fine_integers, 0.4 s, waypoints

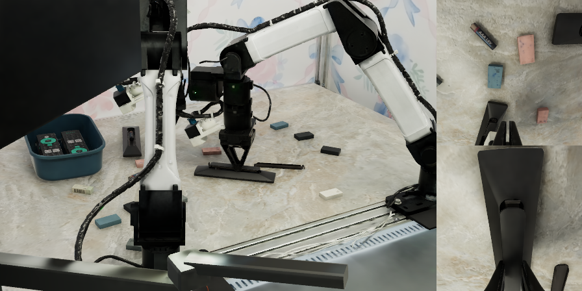R 277 -3 34, -3 -3 -100, 76 -65 -1, 17. L 372 120 109, 7 -4 -100, 93 -36 8, 0. Camera -829 658 639, 80 -44 -40, -48 -88 1
27735,-252,3358,28391,13102,-696,1652,37203,12014,10916,25322,17307,591,0

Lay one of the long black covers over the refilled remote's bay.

27516,-534,3772,28287,13186,-966,1043,37205,12016,10917,25331,17305,609,0
